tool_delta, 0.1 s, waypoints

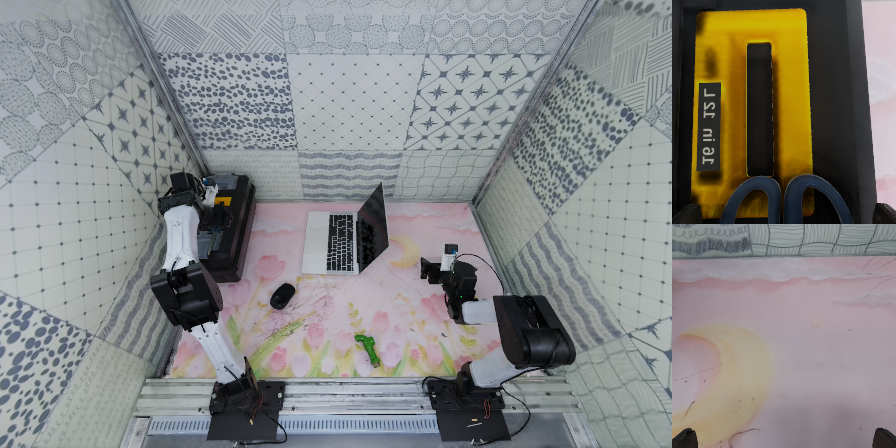R 352 830 501, -6 39 92, 100 5 4, 91. L -394 702 585, 0 84 54, 100 0 1, 86. Camera 907, 0 78 63, 100 0 0

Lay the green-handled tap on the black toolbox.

R500500500 L526499466500501500501
